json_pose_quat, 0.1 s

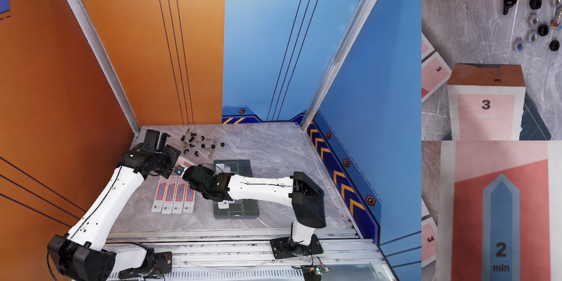R 299 73 182, 80 24 -56, 59 -54 61, 48. L 316 165 255, 55 -25 -80, 62 -52 59, 67. Camera -123 35 847, 67 -4 -74, -10 -99 -3
{"right": {"position": [0.299, 0.073, 0.182], "rotation": [0.122, 0.750, 0.465, 0.455], "gripper": 0.048}, "left": {"position": [0.316, 0.165, 0.255], "rotation": [0.248, 0.848, 0.424, 0.198], "gripper": 0.067}}

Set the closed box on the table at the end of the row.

{"right": {"gripper": 0.036}, "left": {"position": [0.325, 0.163, 0.242], "rotation": [0.249, 0.851, 0.416, 0.201], "gripper": 0.068}}
